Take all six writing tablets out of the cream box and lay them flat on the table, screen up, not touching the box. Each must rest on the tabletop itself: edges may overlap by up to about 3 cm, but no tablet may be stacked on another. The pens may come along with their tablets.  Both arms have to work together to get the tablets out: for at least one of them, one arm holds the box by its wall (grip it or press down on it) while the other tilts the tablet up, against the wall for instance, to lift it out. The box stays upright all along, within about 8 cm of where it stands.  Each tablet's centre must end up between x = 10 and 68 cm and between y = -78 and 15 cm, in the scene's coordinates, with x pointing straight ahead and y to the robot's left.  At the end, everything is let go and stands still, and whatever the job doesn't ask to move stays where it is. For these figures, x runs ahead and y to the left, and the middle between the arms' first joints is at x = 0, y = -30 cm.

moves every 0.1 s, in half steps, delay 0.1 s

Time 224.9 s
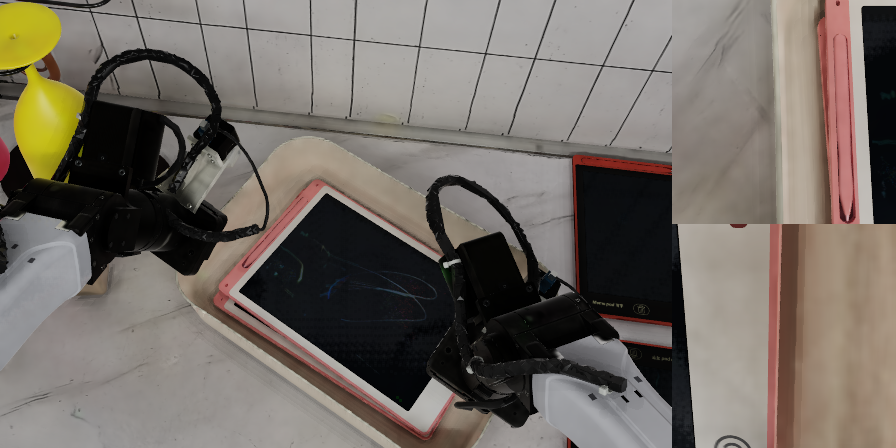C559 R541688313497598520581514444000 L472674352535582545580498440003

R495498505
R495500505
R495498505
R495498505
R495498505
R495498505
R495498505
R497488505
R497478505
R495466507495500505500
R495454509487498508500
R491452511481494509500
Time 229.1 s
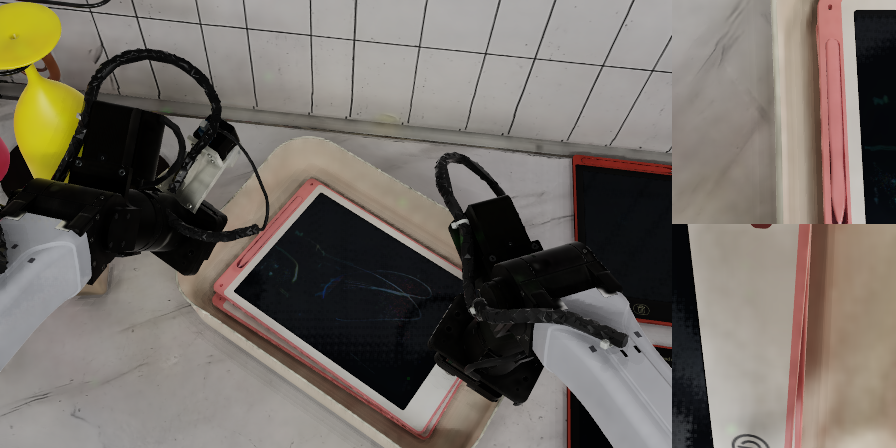C559 R539687314487599505583514446020 L472674352535582545580498440003

R497510506
R497510505
R497510505
R498510502
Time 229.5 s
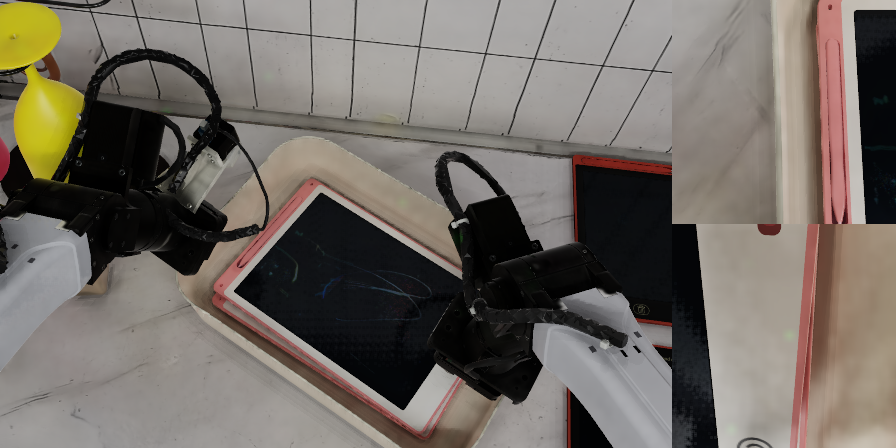C559 R539687314487599506583514446020 L472674352535582545580498440003

R498510500
R498510500
R500510500
R500510500
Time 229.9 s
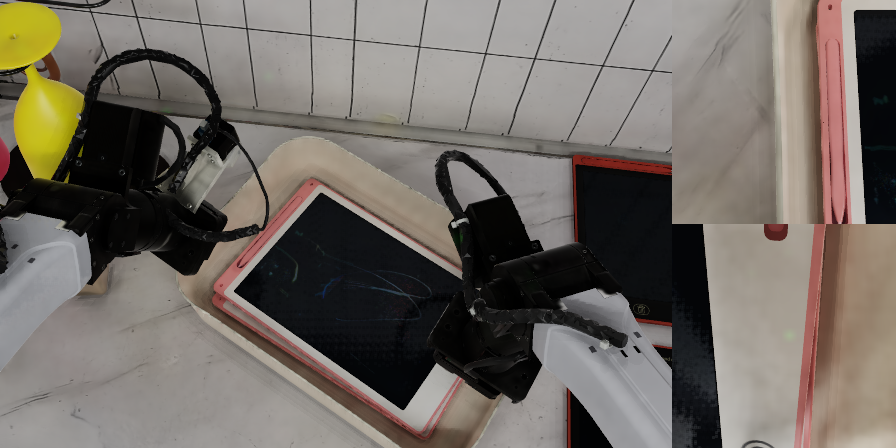C559 R539687315487599507583515446020 L472674352535582545580498440003

R500510498
R500510498
R500510498
R500510498
R492508501498498500500
R487506506498496502500
R481506509498494502500
R480506513498494502500
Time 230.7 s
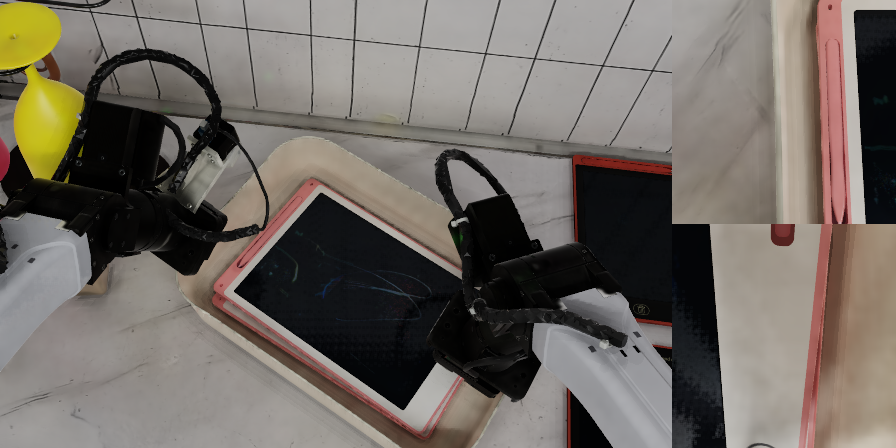C559 R538687316486599508583516446020 L472674352535582545580498440003

R477506509496492501500
R473506510498490500500
R467506513500488502500
R464506515503486506500
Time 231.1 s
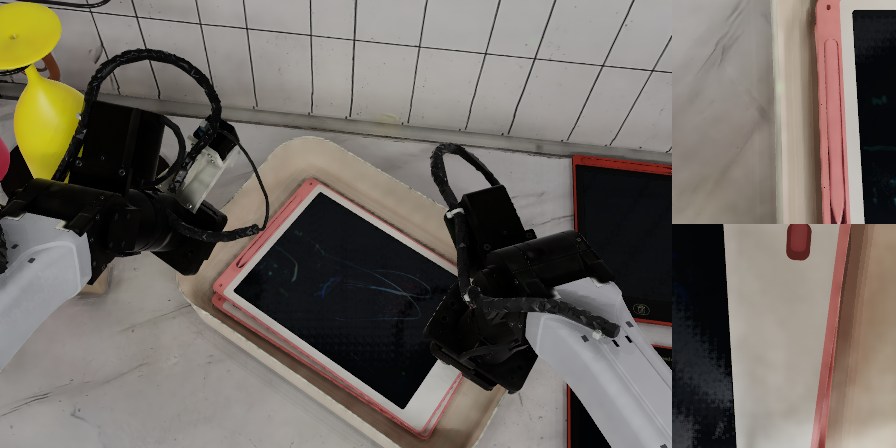C559 R538687317487599505583514446020 L472674352535582545580498440003

R454506520505484507500
R447504523507484509500
R446502521505484509516
R444500520506484511516
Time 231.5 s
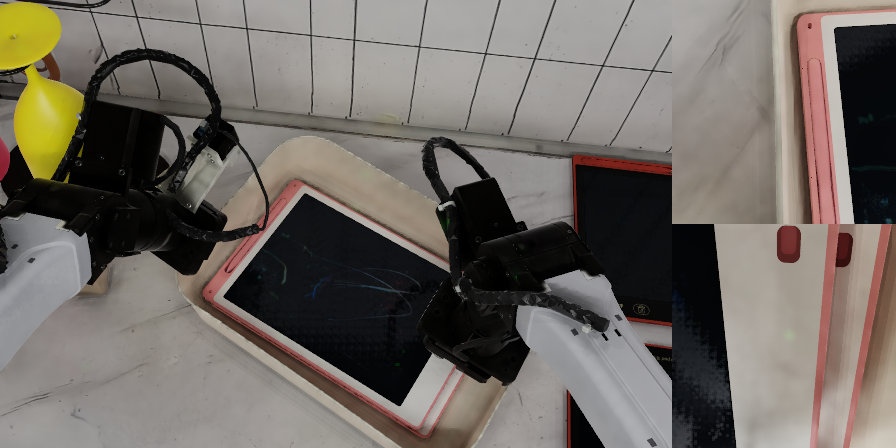C559 R537687318487599505584514448021 L472674352535582545580498441003

R440498518508484513526
R439494514508484513518
R443496512506484513526
R453496508504486514516
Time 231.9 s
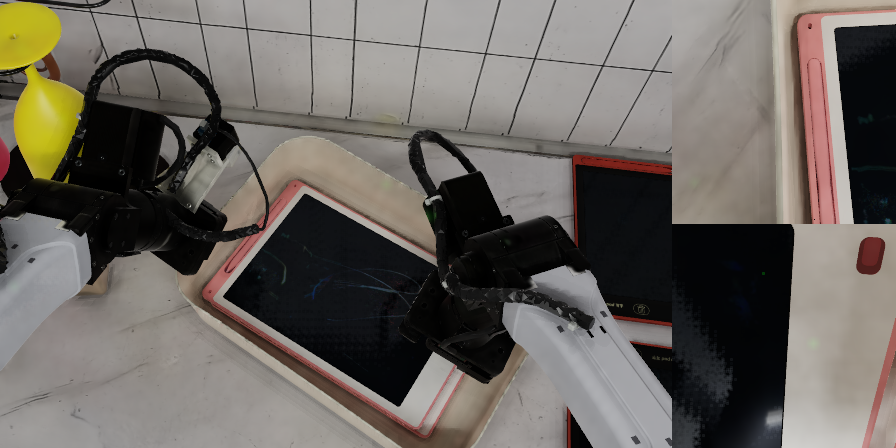C559 R533687321485599507586516451057 L472674352535582545580498441003

R457498508504488514508
R462498505504490512500
R462498505504490512500
R462498505504490512500
R462498505504490512500
R462498505504490512500
R462498505504490512500
R464498505504490512500
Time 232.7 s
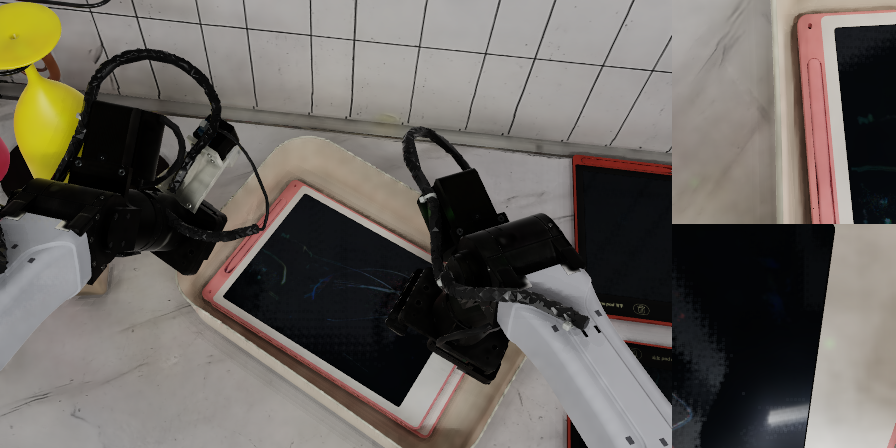C559 R531686322484598508586518452069 L472674352535582545580498441003

R466498505504492512500
R467498507504492512500
R467498507504494512500
R469498506504494512500
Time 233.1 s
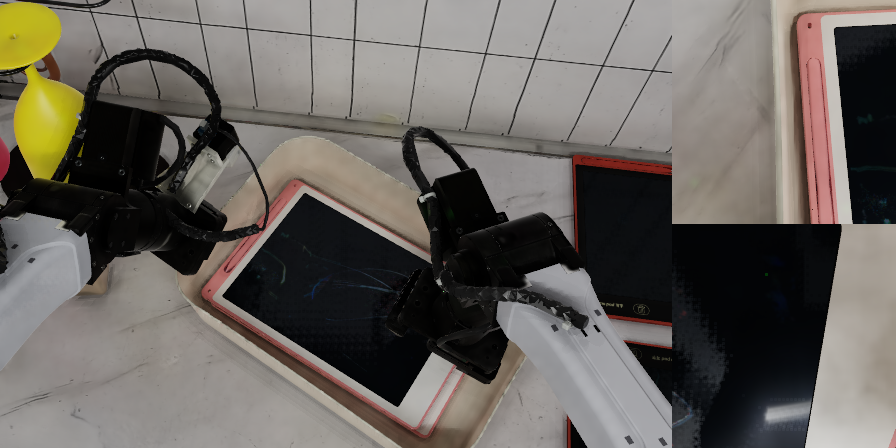C559 R531686321484598507587518454069 L472674352535582545580498441003

R469498506503494510500
R469498506505494509500
R469498506505496509500
R469498506505496509500
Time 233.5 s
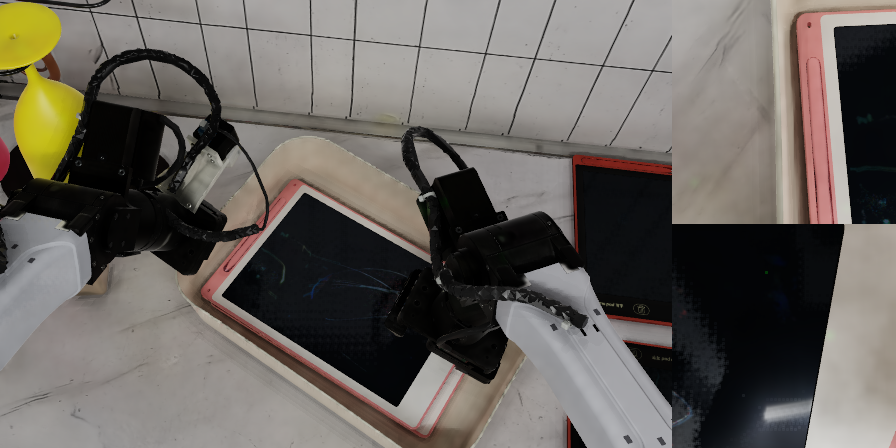C559 R531686321483598507587518454069 L472674352535582545580498441003

R471498508505496509500
R471498508505496509500
R471498508505496509500
R471498508505496509500
R471498508505496509500
R471498508505496509500
R453488523512488515500
R434478537519482518500
R424470551527484521500
R421466559535488521500
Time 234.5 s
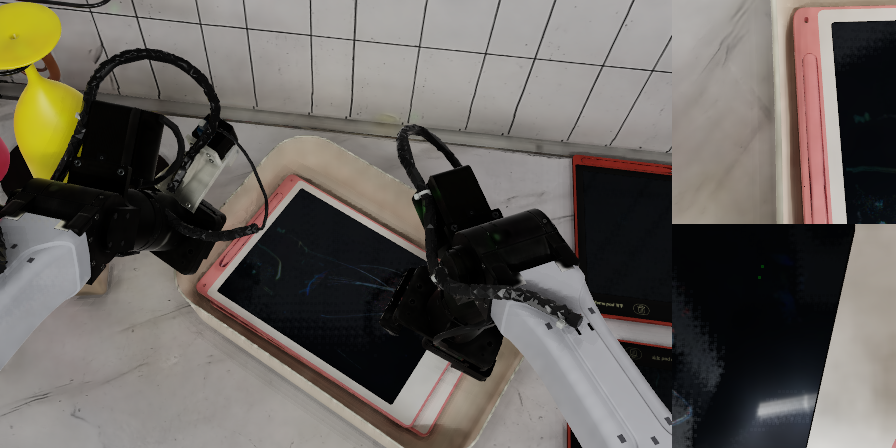C559 R529686322482598507588519456070 L471674353534582546581499441003

R431462560541492517500 L511500494
R440460561544494514500 L519500491499506496498
R442456560550496511500 L521500491499506496498
R440454561554496509500 L519502491499506496498
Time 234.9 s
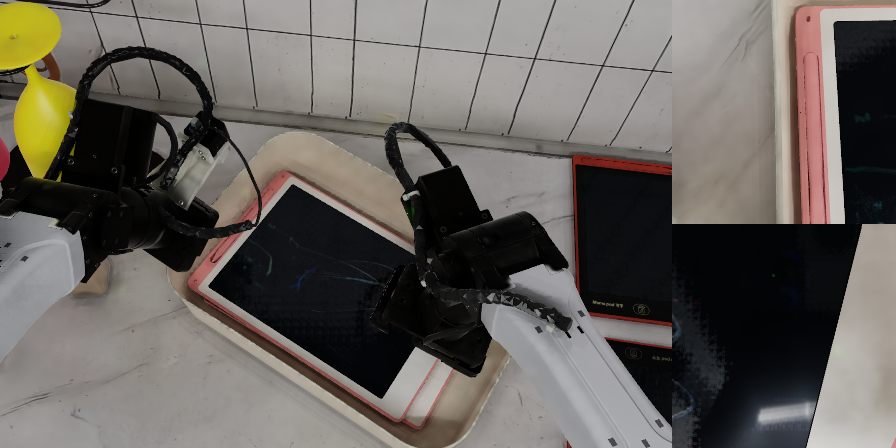C559 R527686323482598510589520459070 L469674353532582546582500443003

R440452561556498509500 L519502491500506498498
R440448563556498509500 L517502492500506498498
R440444563558498510500 L517502492500506498498
R440440563558498512500 L517502492500506498498
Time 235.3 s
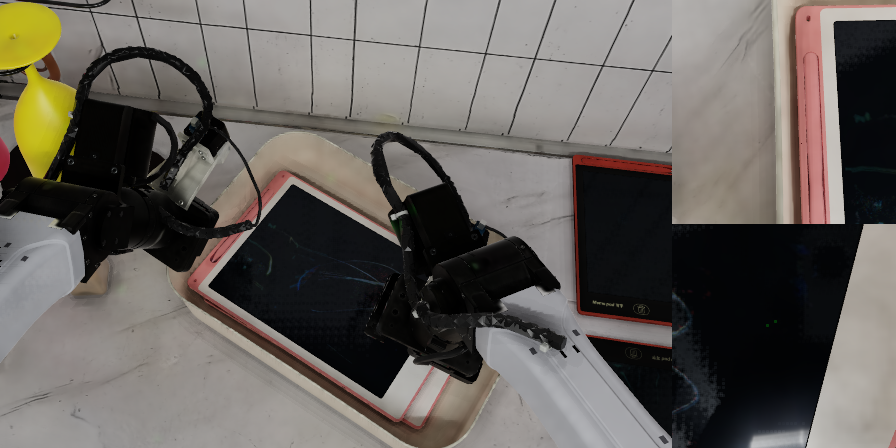C559 R527686323488597520590519461070 L469674353532582547582500443003

R440438561560498512500 L517500492500506498498
R439436559560498514500 L517500492500506498498
R439434559560498514500 L519502491500506498498
R439430557560498514500 L517502492500506498498
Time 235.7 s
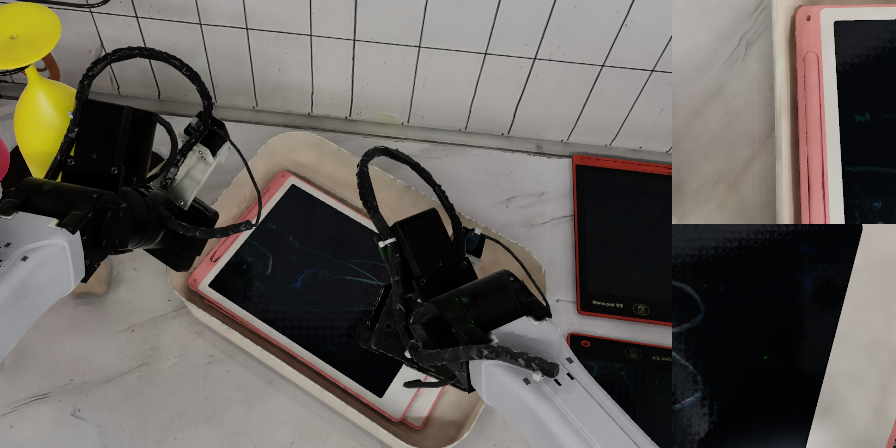C559 R527686323494595532592518464070 L469674353532582547582500443003

R439428555559498516500 L517500492500506498498
R439426553559496516500 L517500492500506498498
R438424551559494518500 L517502492500506498498
R438422549559494518500 L517502492500506498498
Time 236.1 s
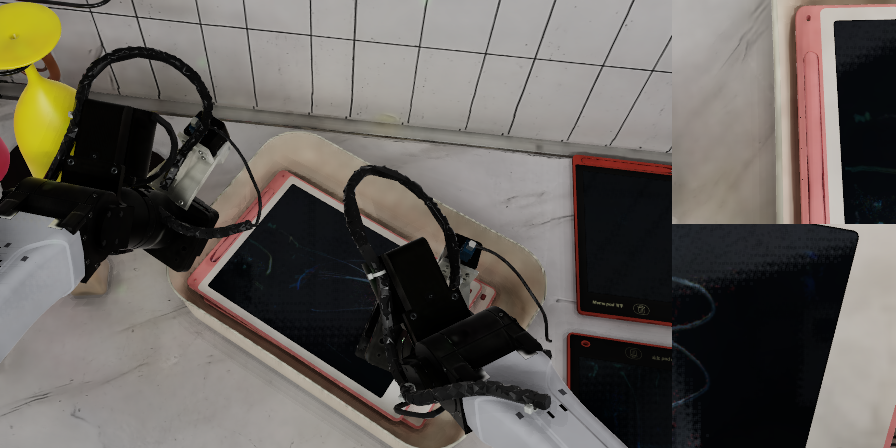C559 R527686323499590543592517466070 L469674353532582547582500443003

R439422545559492516500 L517502492500506498498
R441422542557490516500 L517502492500506498498
R454434531548492514500 L517500492499506496498
R465444521540492513500 L517502492497506496498
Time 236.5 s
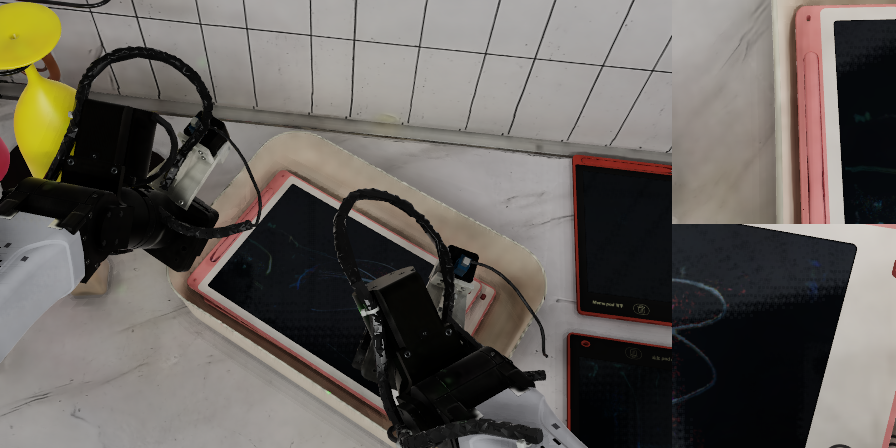C559 R527686322503584554593517469070 L469674353532582547582500443003

R477462511528494510500 L517502492497506496498
R490478501515498506500 L517502492500506498498
R490478501509498507500 L519500491499506496498
R490478501507498507500 L517502492497506496498
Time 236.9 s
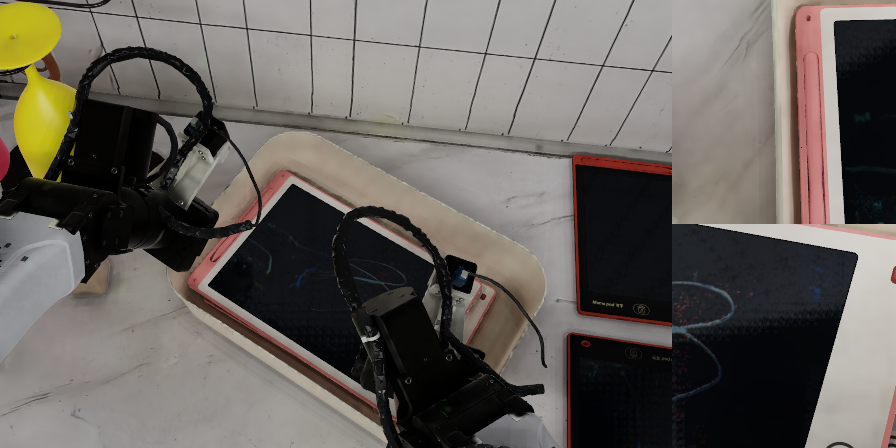C559 R527686322504579561594517472070 L469674353532582547582500443003

R488478502507498509500 L517502492498506498498
R488476502507498509500 L517500492498506498498
R490478501507498509500 L517500492497506496498
R488476502505498509500 L517500492497506496498
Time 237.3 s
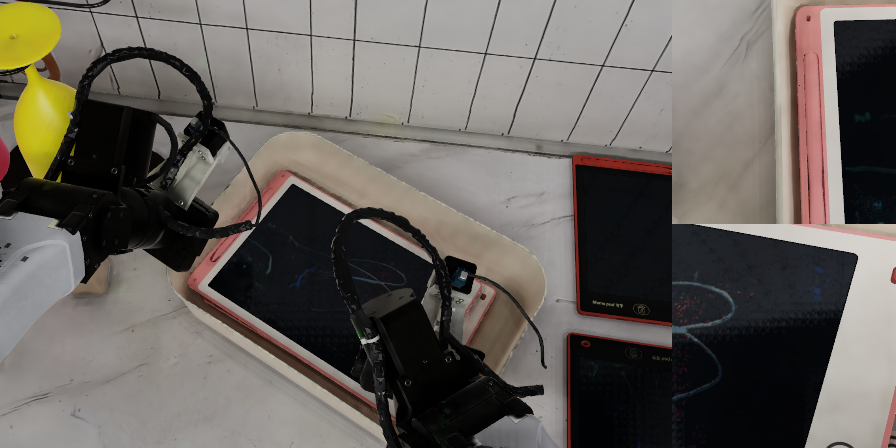C559 R527686322504579562594517472070 L469674353532582547582500443003

R488476502505498509500 L517500492498506498498
R488478502505498509500 L517500492498506498498
R488478502505498509500 L517500492497506496498
R488478502505498509500 L517502492497506496498
R490478501505498507500 L517502492498506498498
R488478502505498509500 L517502492498506498498
R488476502505498509500 L517500492497506496498
R467468511512496513500 L517500492497506496498
R444458520517492518500 L517500492497506496498
R444456522517498520500 L517500492498506498498
R443452524517504522500 L517500492498506498498
R443452526517510524500 L517502492497506496498
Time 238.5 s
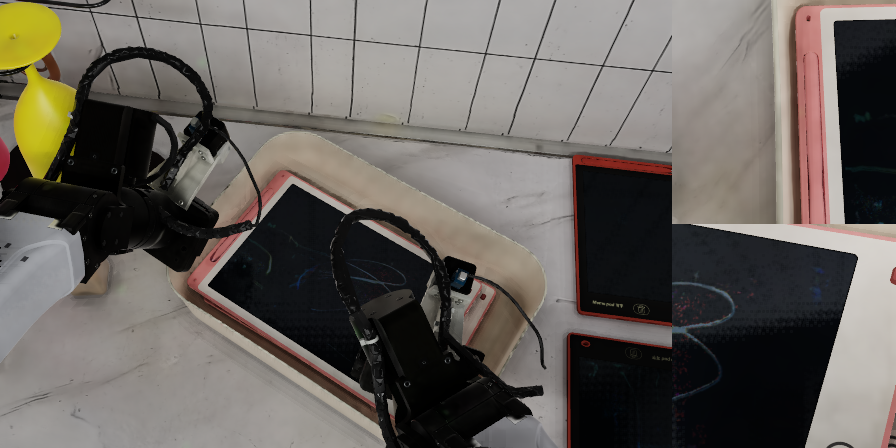C559 R527686322505578562594517471070 L469674353532582547582500443003

R443454528516516526500 L517500492497506496498
R443452528516518530500 L517502492497506496498
R444452530516518532500 L517500492500506498498
R442452530519518534500 L517502492498506498498
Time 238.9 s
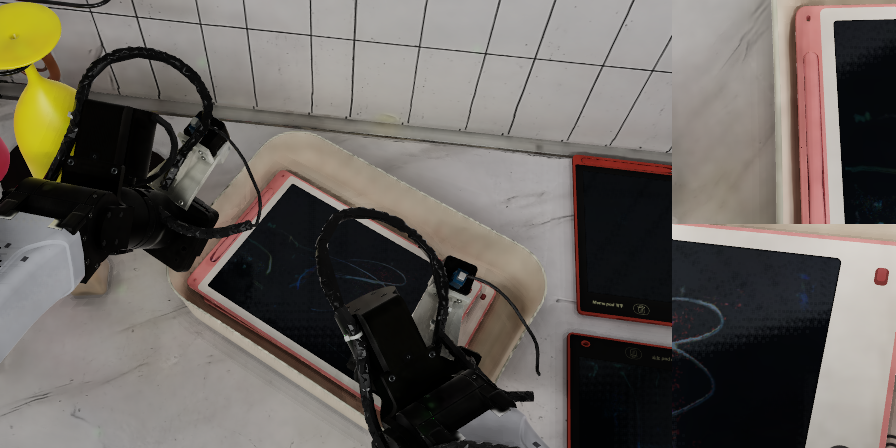C559 R527686323511578562591517463070 L469674353532582547582501443003

R440450530521516534500 L517502492497506496498
R440448530523516537500 L517500492497506496498
R438446533524514539500 L517500492498506498498
R436444533526512543500 L517502492498506498498
